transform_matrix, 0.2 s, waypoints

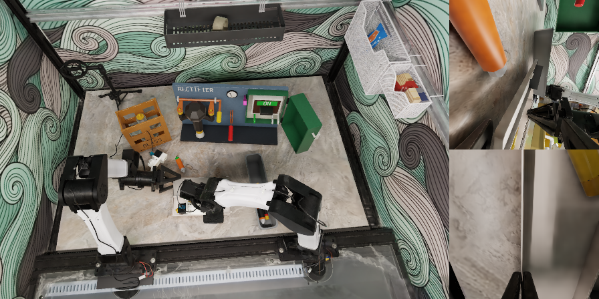R 141 7 26, 1 5 -100, 100 -5 1, 2. L 269 135 43, -4 -97 -25, -1 -25 97, 71. Camera -103 -26 992, 46 -2 -89, -7 -100 -1
right matrix: 0.045 0.999 0.010 0.141 0.998 -0.045 0.047 0.007 0.047 0.008 -0.999 0.026; gripper: 0.002
left matrix: 0.999 -0.006 -0.035 0.269 -0.036 -0.250 -0.968 0.135 -0.003 0.968 -0.250 0.043; gripper: 0.071

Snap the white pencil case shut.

right matrix: 0.062 0.998 0.002 0.139 0.998 -0.062 0.029 0.001 0.029 0.000 -1.000 0.021; gripper: 0.000
left matrix: 1.000 -0.016 -0.020 0.273 -0.023 -0.260 -0.965 0.126 0.010 0.965 -0.260 0.052; gripper: 0.072
